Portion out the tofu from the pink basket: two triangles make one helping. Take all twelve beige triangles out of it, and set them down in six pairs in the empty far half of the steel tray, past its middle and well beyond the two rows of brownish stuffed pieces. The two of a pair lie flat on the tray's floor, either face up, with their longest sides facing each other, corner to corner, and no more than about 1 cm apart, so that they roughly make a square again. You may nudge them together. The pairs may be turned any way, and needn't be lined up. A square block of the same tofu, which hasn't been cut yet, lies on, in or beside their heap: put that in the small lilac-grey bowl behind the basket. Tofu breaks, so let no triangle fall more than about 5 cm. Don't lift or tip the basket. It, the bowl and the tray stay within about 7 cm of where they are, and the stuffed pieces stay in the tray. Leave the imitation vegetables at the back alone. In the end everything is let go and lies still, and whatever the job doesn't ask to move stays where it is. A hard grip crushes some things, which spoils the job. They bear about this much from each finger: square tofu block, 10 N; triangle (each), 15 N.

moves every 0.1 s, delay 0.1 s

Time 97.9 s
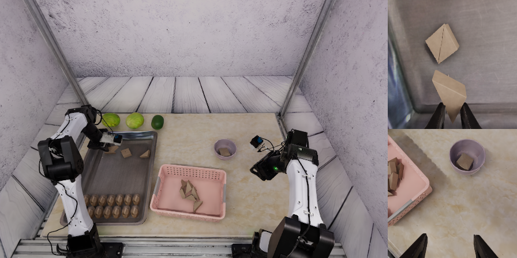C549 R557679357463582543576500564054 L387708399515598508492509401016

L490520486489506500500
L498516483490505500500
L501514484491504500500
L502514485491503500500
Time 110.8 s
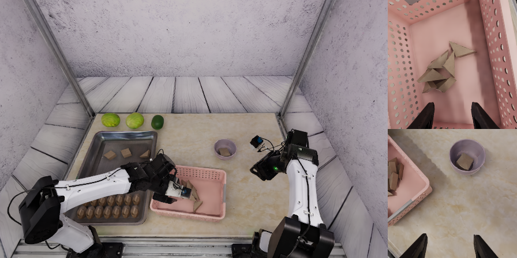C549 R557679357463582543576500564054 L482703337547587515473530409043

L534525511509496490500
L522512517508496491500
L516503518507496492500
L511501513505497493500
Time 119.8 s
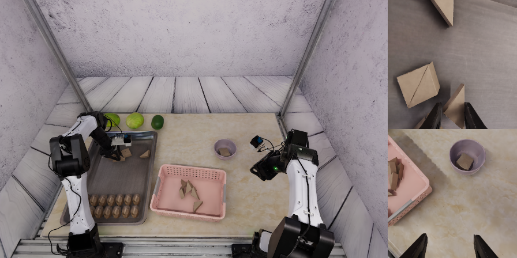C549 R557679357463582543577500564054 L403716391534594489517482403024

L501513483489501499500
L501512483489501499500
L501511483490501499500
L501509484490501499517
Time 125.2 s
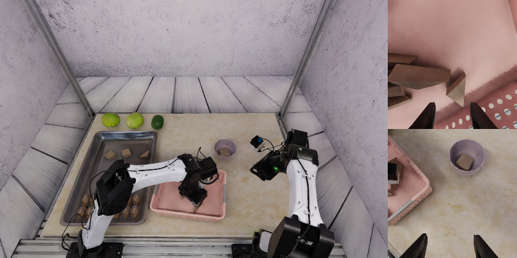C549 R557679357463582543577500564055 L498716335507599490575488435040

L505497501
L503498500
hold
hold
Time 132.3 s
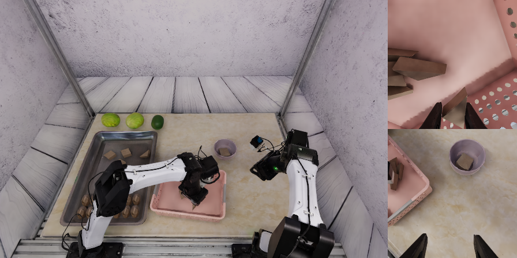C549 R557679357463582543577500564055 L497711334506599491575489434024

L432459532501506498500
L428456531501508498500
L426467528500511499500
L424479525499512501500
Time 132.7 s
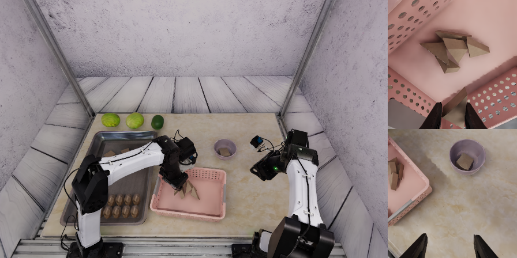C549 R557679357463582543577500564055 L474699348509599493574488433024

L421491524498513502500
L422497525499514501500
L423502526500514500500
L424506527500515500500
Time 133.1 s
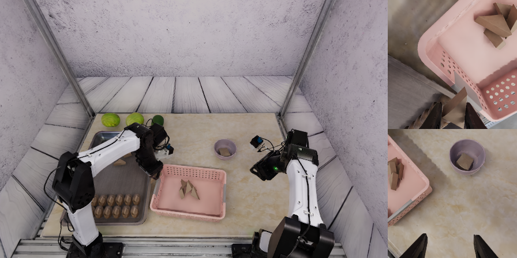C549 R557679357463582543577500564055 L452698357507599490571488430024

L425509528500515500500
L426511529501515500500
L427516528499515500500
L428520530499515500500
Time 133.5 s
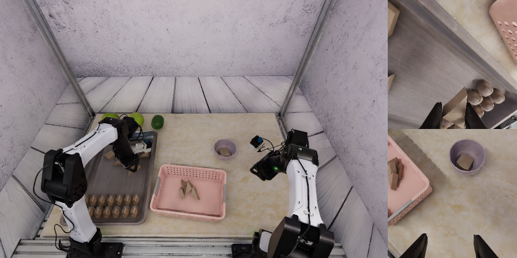C549 R557679357463582543577500564055 L426700367507599490566488426024

L429520535500515500500
L428517537501515500500
L428516537501514500500
L428516535500514500500
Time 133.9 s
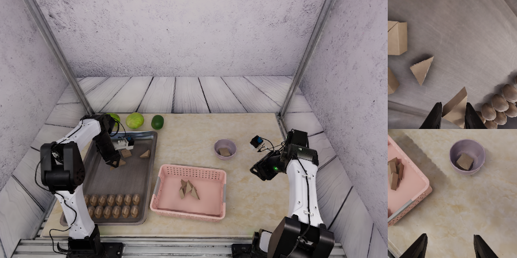C549 R557679357463582543577500564055 L402707377505599488560487421024

L440517524499513499500
L452518514498511499500
L472518502497509499500
L484519498497507499500
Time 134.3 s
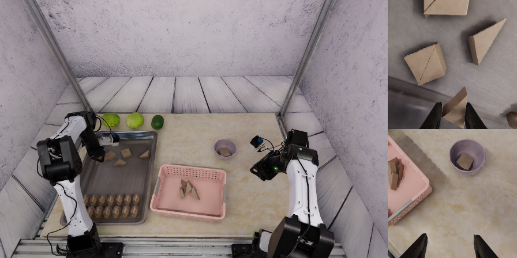C549 R557679357463582543577500564055 L382712386504599490555489417024

L493520498498505499500
L497523499498503499500
L499523498498502499500
L499520498498501499500
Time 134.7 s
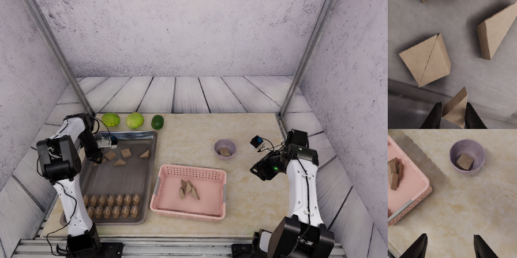C549 R557679357463582543577500564055 L379716386504599489551489415024

L499514498
L499510499
L499509498
L499509497497501498500
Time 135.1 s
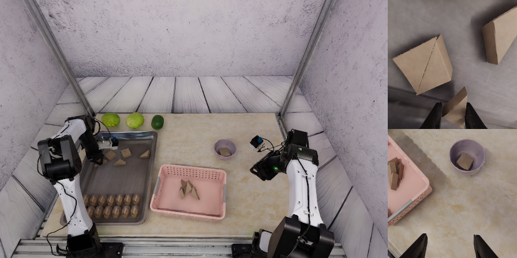C549 R557679357463582543577500564055 L379718387503599490551489414024

L500509496497501498500
L500508496497501499500
L500504498498500499516
L500500498499500499516
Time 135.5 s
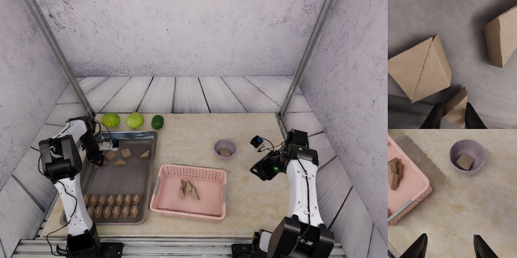C549 R557679357463582543577500564055 L379720386504599488550487414030

L500499499500500499509
hold
hold
hold
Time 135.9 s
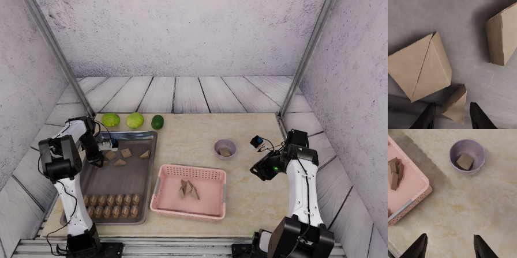C549 R557679357463582543577500564055 L379720386504599487550487414039

hold
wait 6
L500496500
L500493500
L500483500
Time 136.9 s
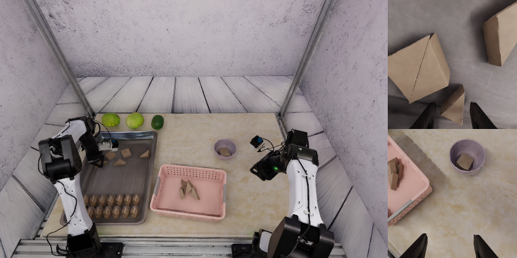C549 R557679357463582543577500564055 L379720385505599487550486414039

L500474502
L509465500503496501500
L519462496504493501500
L542462486506485502500
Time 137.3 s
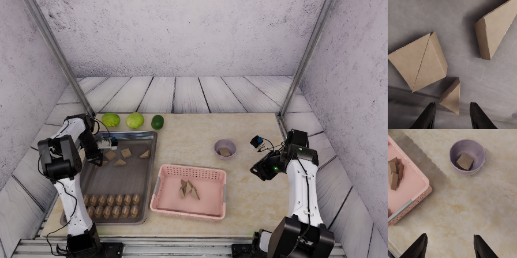C549 R557679357463582543577500564055 L380716385505599486551485415039

L562462481509478502500
L576465479511473501500
L577469486514468501500
L574473489515464500500
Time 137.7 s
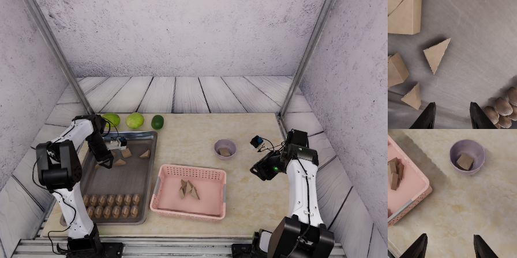C549 R557679357463582543577500564055 L402706374506599490565489425039

L573476489515462499500
L573476489515461498500
L574475489515461497500
L574478489515460495500
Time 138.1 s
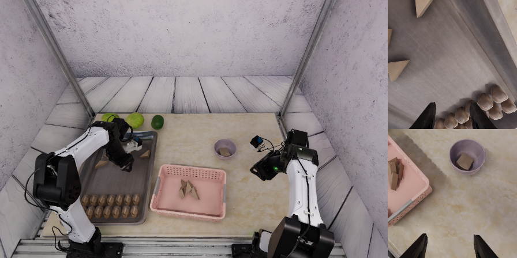C549 R557679357463582543577500564055 L428700366506600501584495445039

L573482489515460495500
L572488488514459494500
L573490490515458493500
L573491490516458492500
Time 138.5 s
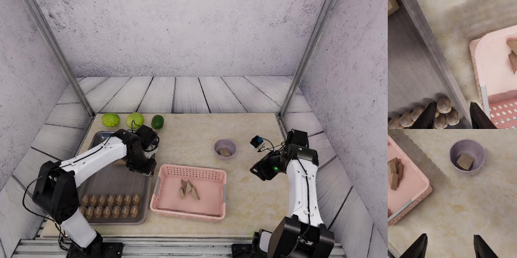C549 R557679357463582543577500564055 L450698358508599509594496467039

L573491491516458491500
L571500495516458489500
L571508499516458488500
L565522502516460487500
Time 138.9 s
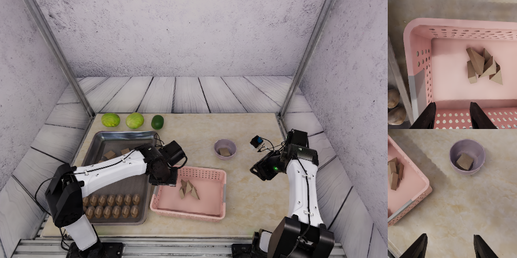C549 R557679357463582543577500564055 L473699348507598519600493496039

L561531504517462486500
L548528509516469486500
L537523512514475488500
L523512514512483490500
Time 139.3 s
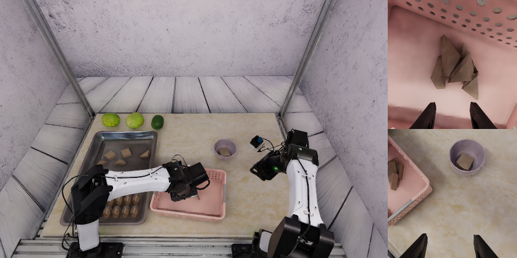C549 R557679357463582543577500564055 L490711343506596529596487523039

L515505514510488493500
L509500513509492495500
L507498511508495497500
L505498510507496498500
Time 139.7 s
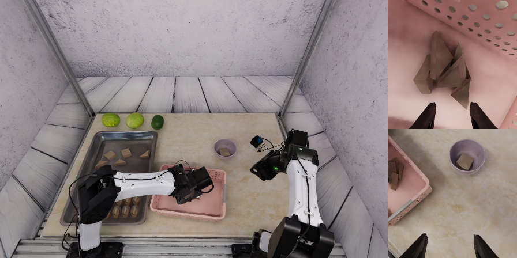C549 R557679357463582543577500564055 L493714344508594533593480532039

L504498509507497499500
L503498509507497499500
L504498509507498499500
L503499507505498499500
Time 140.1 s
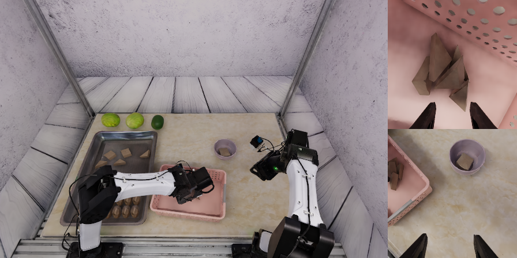C549 R557679357463582543577500564055 L494714346509593536592479533039

L502500505504499499500
L500500503
hold
hold
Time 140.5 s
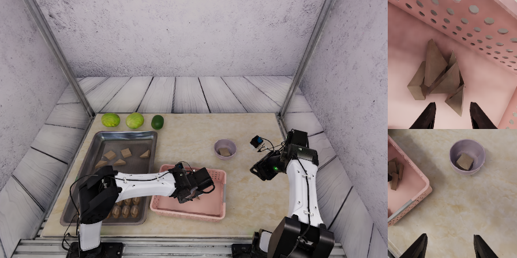C549 R557679357463582543577500564055 L494714347509592539591477534039

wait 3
L501500499
L502501499
L504504499
L506508499
L506511500
L506512501
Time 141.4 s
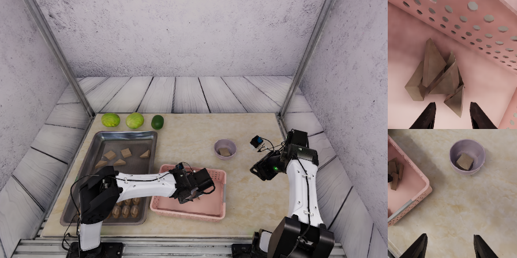C549 R557679357463582543577500564055 L495715347509592539591477533039

L505508501
L504507501
L504508501
L503508500
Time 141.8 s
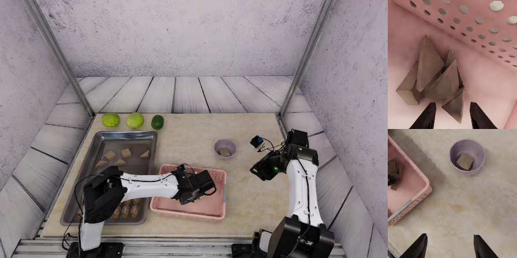C549 R557679357463582543577500564055 L496717347509592539591477533039

L501509500
L501508499
L501506500
L501504500
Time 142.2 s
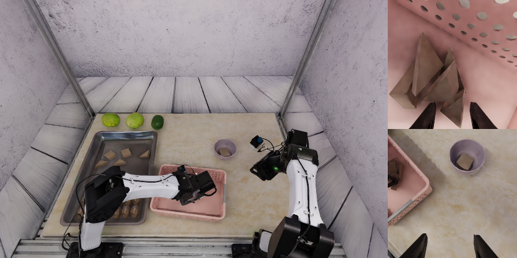C549 R557679357463582543577500564055 L496719347509591539591476533039

L500504499
L500504499
L500503499
L500503500
hold
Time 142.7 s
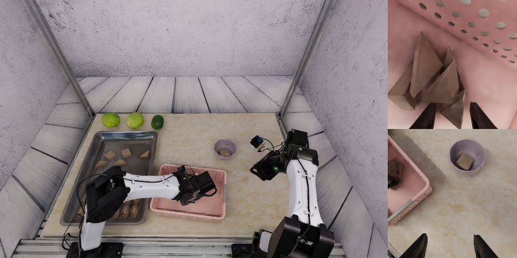C549 R557679357463582543577500564055 L496720347509591539591476533039

hold
hold
hold
hold
L500499500499500500486
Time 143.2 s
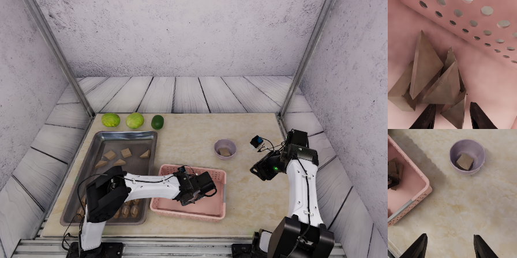C549 R557679357463582543577500564055 L496720347509592539591477533039

L500499500500500500486
L500499500500500500492
hold
hold
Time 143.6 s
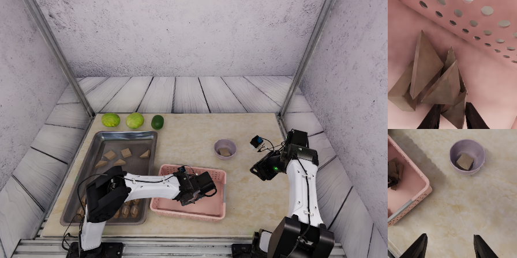C549 R557679357463582543577500564055 L496720347509592539591477533027

hold
L501496500
L501492500
L501480500
L501467500
L502464501
L501463500
L499470499
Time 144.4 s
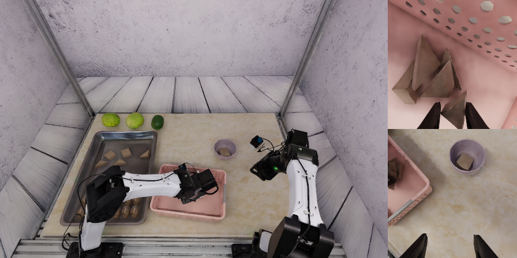C549 R557679357463582543577500564055 L497716347507592538592479534027

L499475499
L499480500
L501481500501500497500
L502481501501500497500
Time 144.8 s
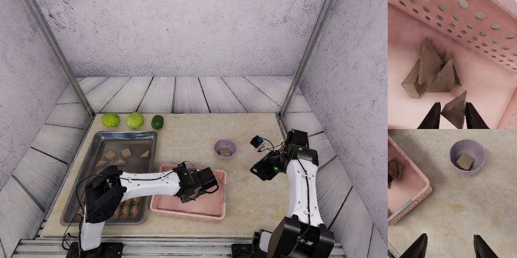C549 R557679357463582543577500564055 L496714347506592538592480534027

L503481501501500496500
L504482501502500496500
L503488500501501497500
L501495500
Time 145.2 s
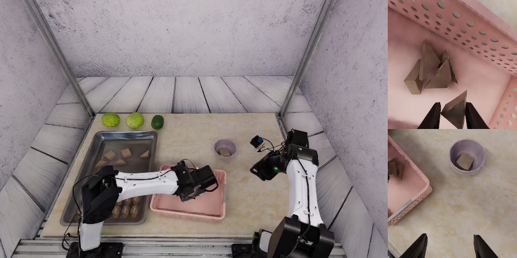C549 R557679357463582543577500564055 L497710347509592539591477534027

hold
L500503499
L500503499
L500503500
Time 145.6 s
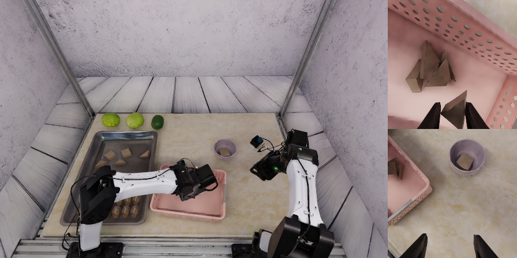C549 R557679357463582543577500564055 L496709347509592539591477533027

L500503500
L500503500
L500502500
L500502500
L500502500
L500502500
L492497503498496499500
L484491505496493498500
L465478511491484495500
L447464517487477492500
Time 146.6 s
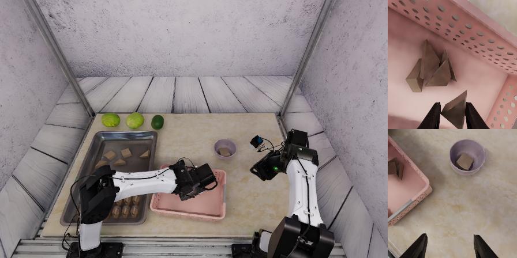C549 R557679357463582543577500564055 L495708347509593537591477535027

L432461520484471491500
L425466517482469492500
L422484512479468494500
L421498509477469495500
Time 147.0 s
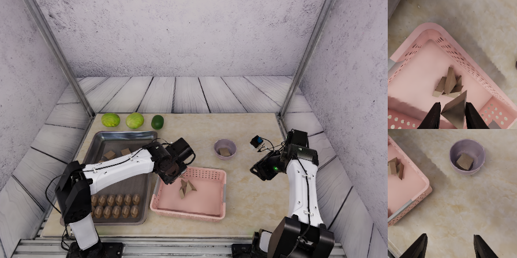C549 R557679357463582543577500564055 L473694359510596527570474566027

L421506509477469496500
L422508509477469496500
L425512508478469497500
L429518508478469498500
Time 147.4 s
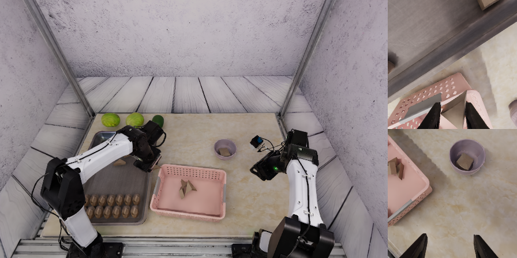C549 R557679357463582543577500564055 L449695367508599513545484588027

L432526510478470499500
L434533512477469500500
L435535511478470501500
L436533511479470502500
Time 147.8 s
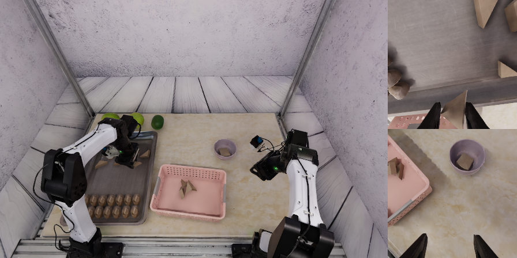C549 R557679357463582543577500564055 L425703374507600497513502599027

L449528506483475502500
L460524502485481502500
L478516494489488501500
L489511491491493501500
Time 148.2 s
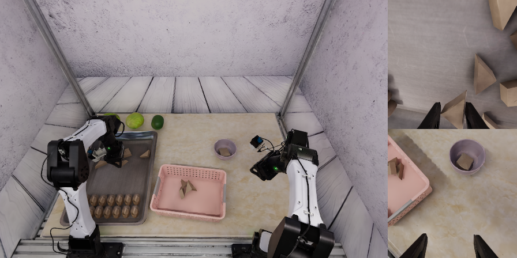C549 R557679357463582543577500564055 L408711380508599487489514598027

L496507489493496501500
L498505489493497501500
L499505489493498500500
L499505489493498500500
L499505489493498501500
L499505489493498500500
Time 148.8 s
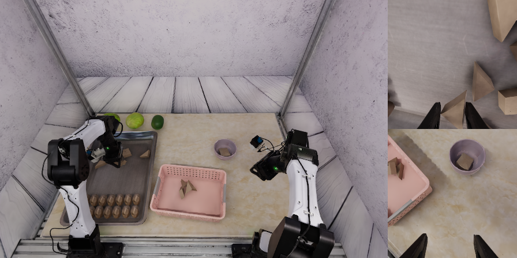C549 R557679357463582543577500564055 L406712380508599485487515598027

L499505491494498501500
L499503494496498501500
L499501497
hold
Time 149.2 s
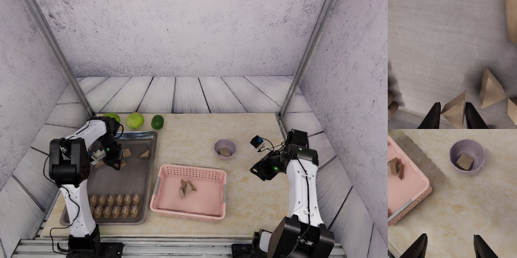C549 R557679357463582543577500564055 L406714377508598480485521597027

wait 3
L499500501
L498501501
L497503502
L495505502
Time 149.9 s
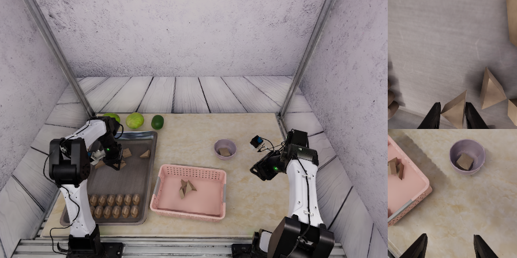C549 R557679357463582543577500564055 L406714377507598480484521597027

L494506503500499499500
L493507504
L494509504
L496510504
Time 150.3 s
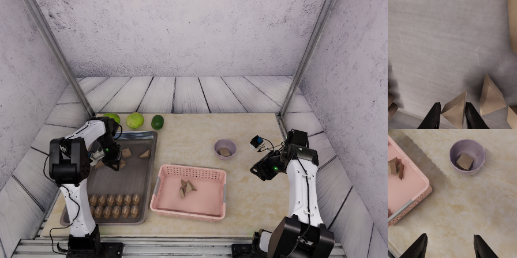C549 R557679357463582543577500564055 L404715377508597478482523596027

L498513504
L499516503
L499516501
L499515499
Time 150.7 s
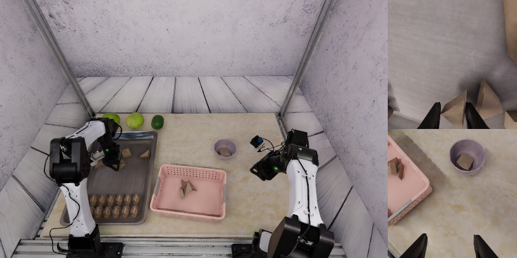C549 R557679357463582543577500564055 L404717378508598480482521596027

L499511500
L499508500
L499507499501501499509
L499506499501501499509
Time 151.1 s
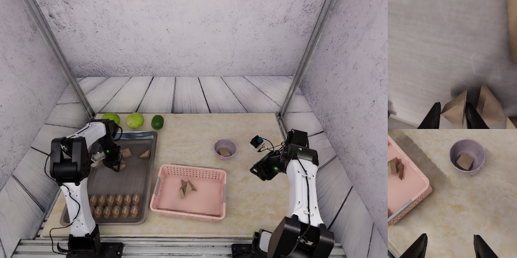C549 R557679357463582543577500564055 L404719378508598480482521596028

L500506498501501499505
L500504500
hold
hold
